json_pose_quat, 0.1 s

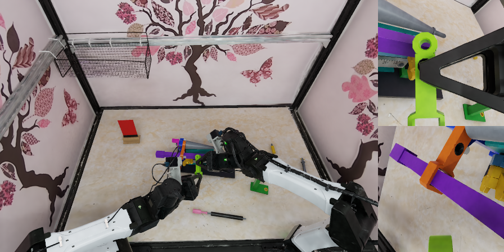R 275 13 190, 28 76 -58, 28 -65 -71, 12. L 211 40 197, 71 -59 -38, -30 -74 60, 38. Camera -126 64 894, 64 -1 -77, -3 -100 0
{"right": {"position": [0.275, 0.013, 0.190], "rotation": [0.415, -0.886, -0.070, -0.192], "gripper": 0.012}, "left": {"position": [0.211, 0.040, 0.197], "rotation": [0.358, 0.831, 0.004, 0.426], "gripper": 0.038}}

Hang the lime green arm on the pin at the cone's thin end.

{"right": {"position": [0.299, -0.011, 0.203], "rotation": [0.354, -0.912, -0.068, -0.196], "gripper": 0.000}, "left": {"position": [0.199, 0.054, 0.188], "rotation": [0.344, 0.844, 0.008, 0.411]}}
